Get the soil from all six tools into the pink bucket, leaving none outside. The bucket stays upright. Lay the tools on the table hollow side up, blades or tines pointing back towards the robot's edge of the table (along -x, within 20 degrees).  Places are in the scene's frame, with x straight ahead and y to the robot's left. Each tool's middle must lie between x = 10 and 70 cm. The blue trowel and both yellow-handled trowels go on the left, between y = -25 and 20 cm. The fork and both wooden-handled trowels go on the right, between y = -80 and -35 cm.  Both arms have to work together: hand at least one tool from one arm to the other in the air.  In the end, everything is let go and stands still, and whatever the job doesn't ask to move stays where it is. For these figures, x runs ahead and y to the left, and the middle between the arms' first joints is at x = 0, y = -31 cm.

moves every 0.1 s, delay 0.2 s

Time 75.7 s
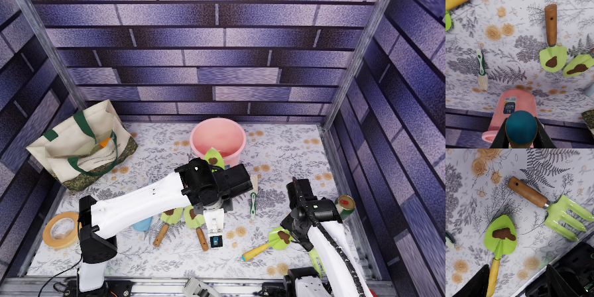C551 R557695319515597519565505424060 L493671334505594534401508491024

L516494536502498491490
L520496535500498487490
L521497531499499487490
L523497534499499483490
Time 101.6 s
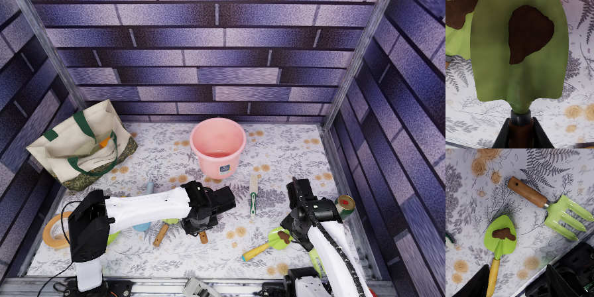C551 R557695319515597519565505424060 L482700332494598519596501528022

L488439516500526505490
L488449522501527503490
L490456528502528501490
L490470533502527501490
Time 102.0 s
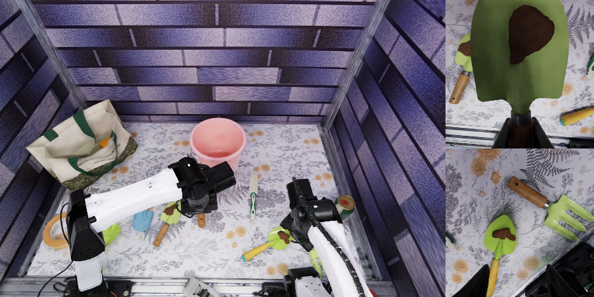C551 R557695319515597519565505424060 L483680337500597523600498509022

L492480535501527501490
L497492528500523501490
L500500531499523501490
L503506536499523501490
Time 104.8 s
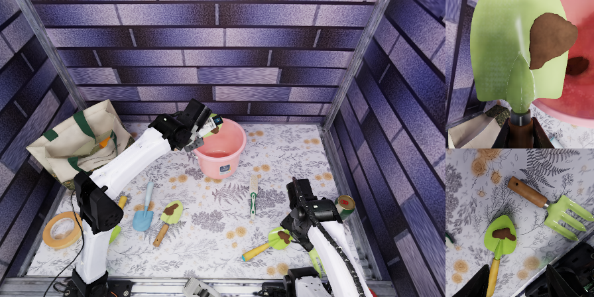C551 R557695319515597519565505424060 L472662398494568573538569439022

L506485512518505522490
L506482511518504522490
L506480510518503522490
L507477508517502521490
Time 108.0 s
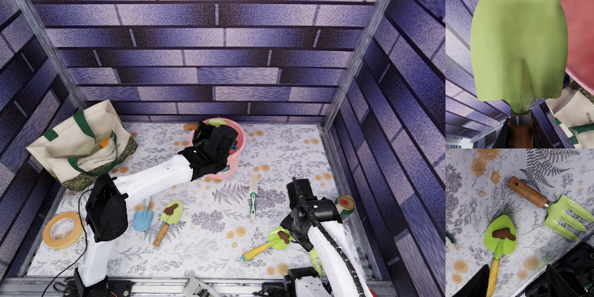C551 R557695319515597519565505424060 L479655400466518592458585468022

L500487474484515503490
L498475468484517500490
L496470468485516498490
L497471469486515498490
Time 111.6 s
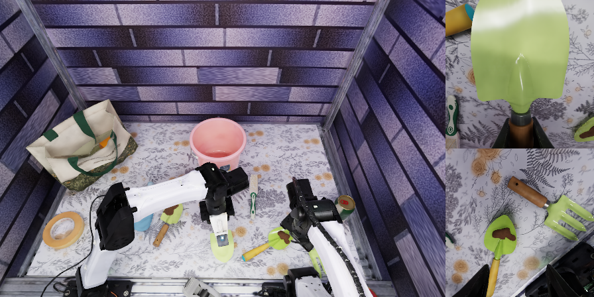C551 R557695319515597519565505424060 L496703331504600493402503481022

L505524486490505500490
L503525486490504501490
L498523485491504502490
L495519485491504502490
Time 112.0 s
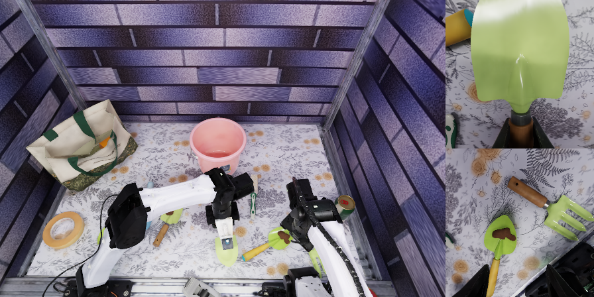C551 R557695319515597519565505424060 L499710330504599489401502484022

L493515485492504502490
L494513486492503502490
L493512486492503502490
L493512485492503502490
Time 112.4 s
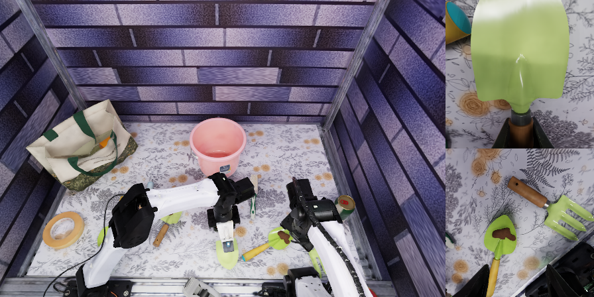C551 R557695319515597519565505424060 L500716329503599487401501484022

L492512485492503503490
L492512485492503503490
L492509485492503502490
L491506486492503502490
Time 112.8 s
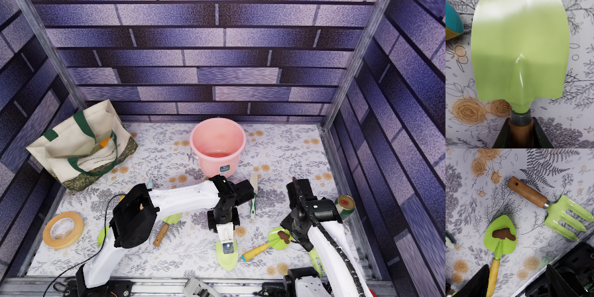C551 R557695319515597519565505424060 L500719329503599487401501485022

L492503486492503502490
L493501487492503502490
L492501487492503502490
L492501487492503502490
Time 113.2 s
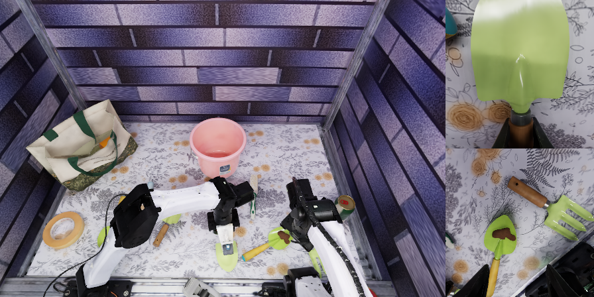C551 R557695319515597519565505424060 L500720329503599487401501485022

L492501488493502503490
L492502490494501503490
L493502493496501503490
L495501497
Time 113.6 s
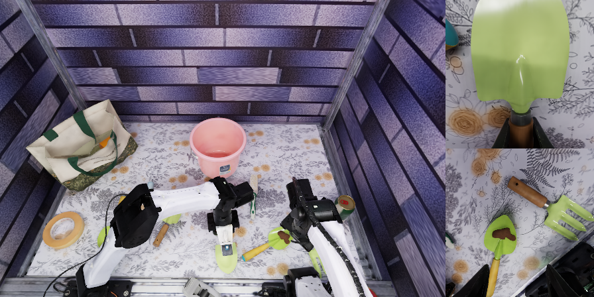C551 R557695319515597519565505424060 L499720326502598482401500487022

L497500499
hold
hold
hold
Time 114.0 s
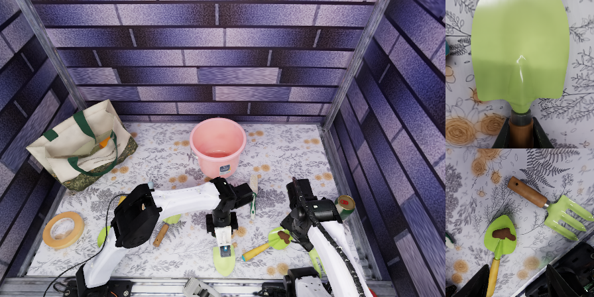C551 R557695319515597519565505424060 L498720325500598480401498488022

hold
L501500501501500500525
L501500501501500500525
L501500501501500500522
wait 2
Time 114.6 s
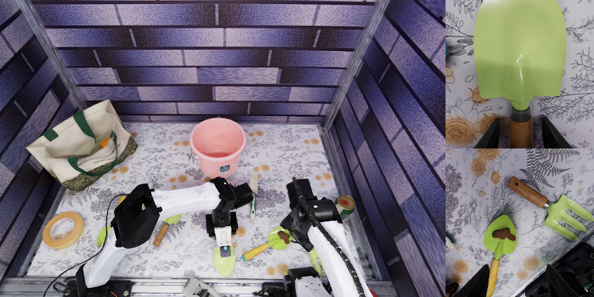C551 R557695319515597519565505424060 L498720325500598480401498488045

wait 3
L497490501500499501500
L493479500499499503500
R496501500500504501500 L491465502499497503515
R492501499500507501500 L491454504500496502514
R489502498499509502500 L488450508501492500508
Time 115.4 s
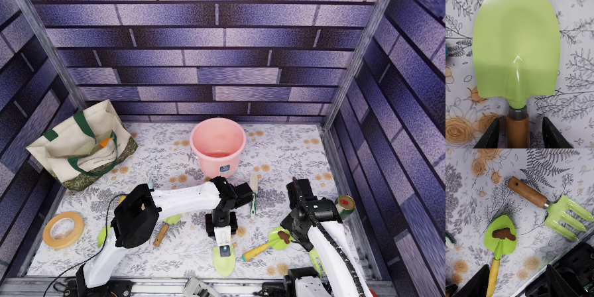C551 R557695319515597519565505424060 L497717325498598479401496488052

R489502498500511503500 L485446514502489499500
R491502498499513503500 L484444517503487497500
R488502499499512503500 L482443520505486495500
R485502499498511503500 L478445520506485494500
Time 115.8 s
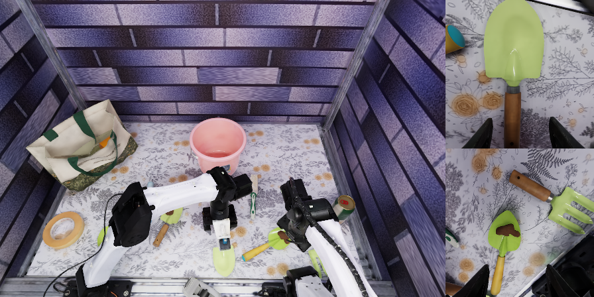C551 R554695319514597519559507419060 L495707328499598479402495481060

R482502499498510503500 L475448522506485494500
R486500499499509503500 L480459517505488495500
R483499500499508503500 L476468519505488496500
R479500499498507504500 L473474521505488496500
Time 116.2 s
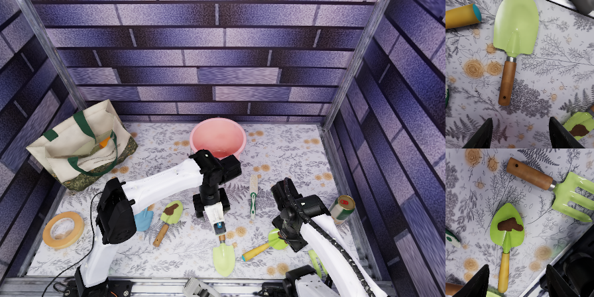C551 R550697319514598515553506416060 L490696334506598482405500469060

R473501499497506504500 L466475526505486496500
R480500499498506504500 L474478521505489496500
R482500499498506503500 L474485519505490497500
R482500499499506503500 L471492518504491498500
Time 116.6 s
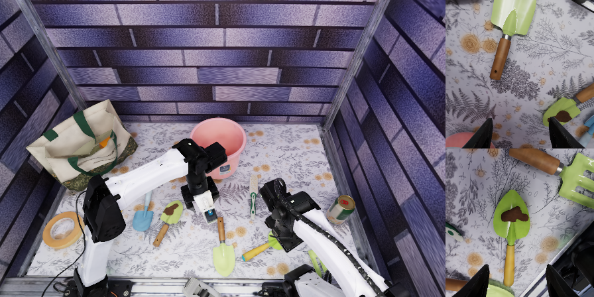C551 R543698318512599511550503414060 L480690342509599486410502456060

R479499499499504503500 L465497521504489499500
R483499500499504503500 L472493521505491497500
R485500500499504503500 L472494521506491497500
R485500499499504503500 L471496519506492497500
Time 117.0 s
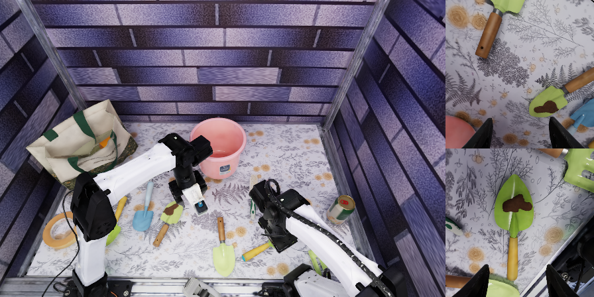C551 R538699318511599509548502412060 L470692347508599486416499446060

R483500499498503503500 L465499520506491498500
R486499499499503502500 L471497519506493498500
R489500500499503502500 L471496519507493498500
R491502499499503502500 L470496519507493498500
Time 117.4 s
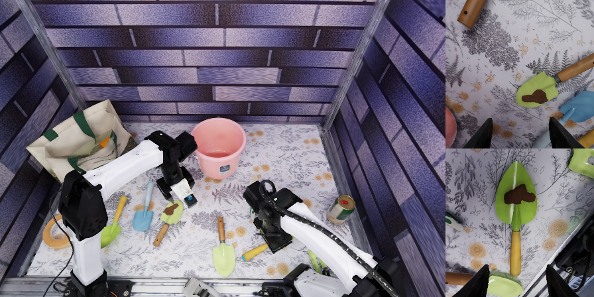C551 R535699318511599507546502411060 L459694352508599487422498437060

R492504499 L464497519507491498500
R493504499 L470495519507493498500
R494505498 L470495519508493499500
R495506497 L469496519508492499500
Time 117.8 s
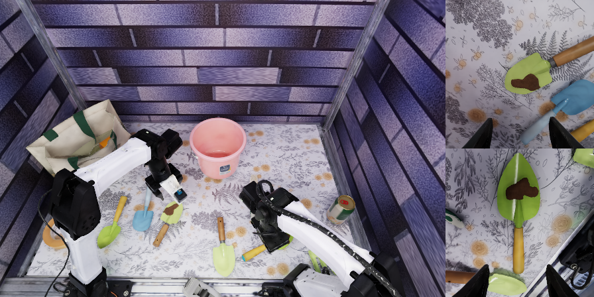C551 R533700318510599507545502410060 L450696356509599488428498431060

R496508496 L463497519508491499500
R498508495 L469495518508492499500
R498507495497500500500 L469495518508492499500
R498507496 L468496517507492499500
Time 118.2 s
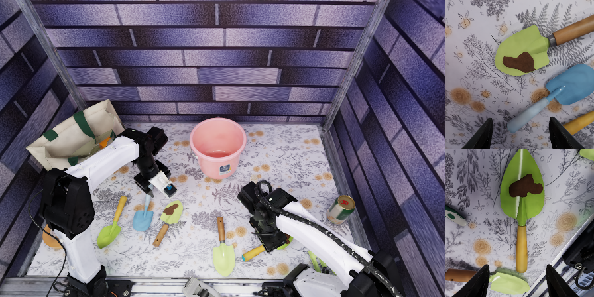C551 R532700318509599508544504410060 L440698360509599491436499423060

R498507495497500500500 L461498518507491499500
R498507495497500499500 L467496515507492500500
R498506495 L468497515507493500500
R499506495 L468498515507493500500
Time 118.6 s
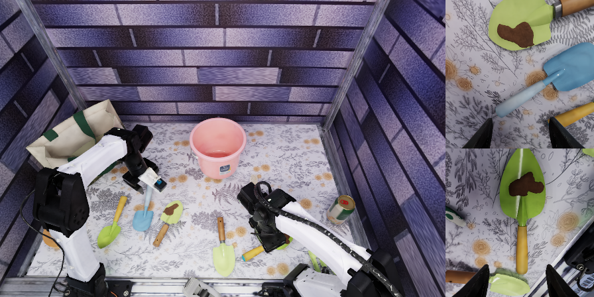C551 R532701318508599508544503410060 L427701365510599494446500416060

R499506495 L465500515507492500500
R500505495 L467500514506492500500
R500505495 L473500512506494501500
R500504495 L480499510506496501500
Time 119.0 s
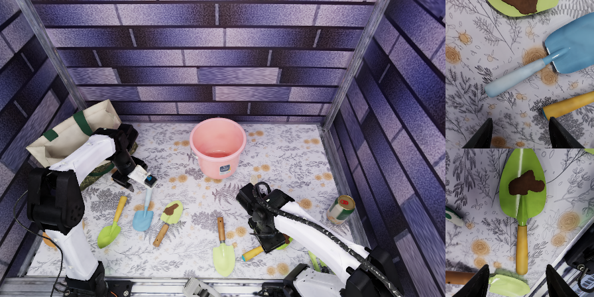C551 R531702318509599508544503410060 L417702369510599497455501411060

R500504495 L482500509505496501500
R500504496 L483500508504496501500
R500502497 L485500508504497501500
R500501498 L487501507503498501500
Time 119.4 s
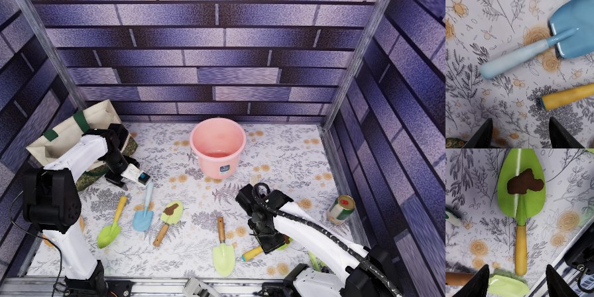C551 R531703317509599507544502410060 L412703371510600499460503409060

L488501506503498501500
L488502506503498501500
L488502506503498500500
L490502505
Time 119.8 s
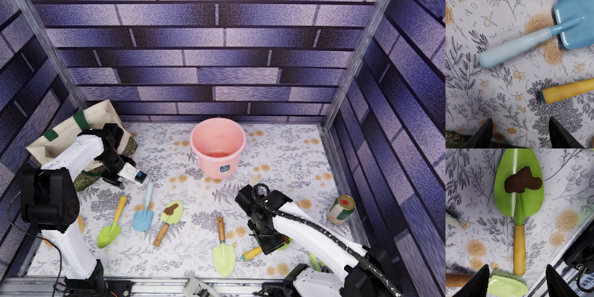C551 R531703317509599506544501410060 L409703372509600501462504407060

L493502504
L496502503
L498502503
L498502502
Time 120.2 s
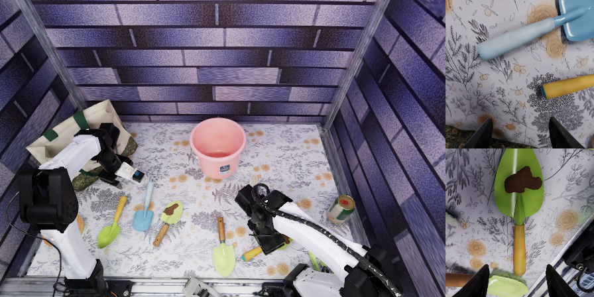C551 R531703317509599506544501410060 L407703372509600502464505407060

L498501502
L498500502
L499499502
hold
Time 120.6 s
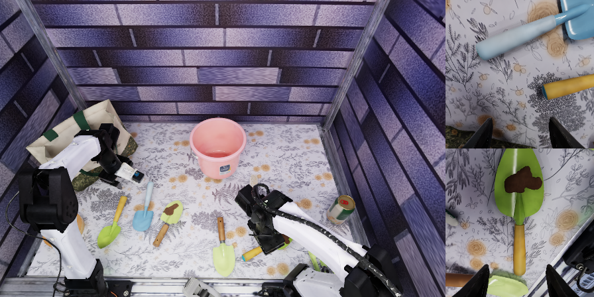C551 R531703317509599506544501410060 L406704373509600503463506407060

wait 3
R498507503501499501500
R496515507503498502500
R496524508503498503500
R496529510503498503500
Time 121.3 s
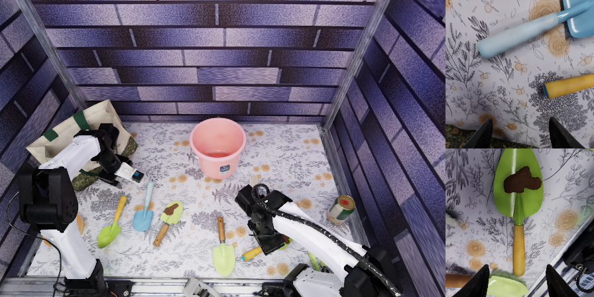C551 R531704317509599505544501410060 L406704373509600503463506407060

R497529509503498503500
R497526508503499502500
R497521507503499502500
R497516507503499502500
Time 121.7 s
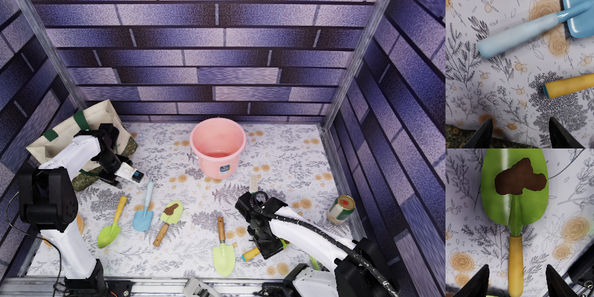C551 R532714316510599504545499411060 L406704373509600503463506407060

R498513507503499502500
R498511506502499502500
R499510505
R499509505
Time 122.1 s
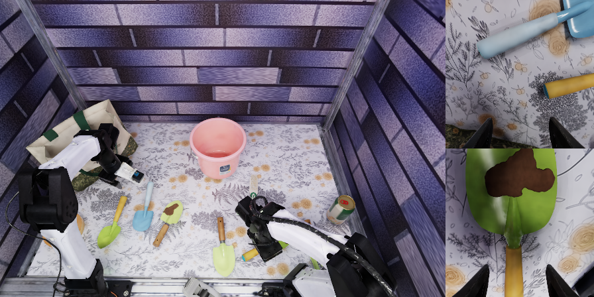C551 R532719316510599505545499411060 L406704373509600503463506407060

R500509504
R499507504
R499505504501500501489
R498503505501500501489
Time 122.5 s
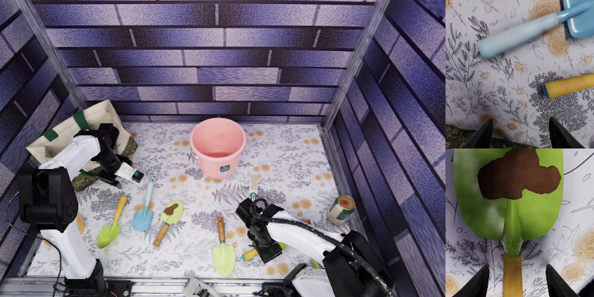C551 R532721316510599505546500411060 L406704373509600503463506407060

R499502505501500501493
R499501504
R499501504
R499501504
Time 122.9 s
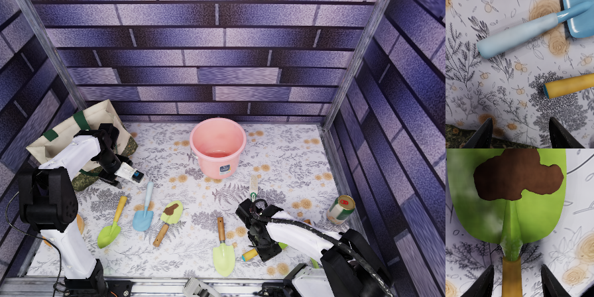C551 R533722316510599504545499411049 L406704373509600503463506407060

R499500504501500501488
R499499504502499501488
R499498503501499501460
R500498501501499500463
R500498501501500500482
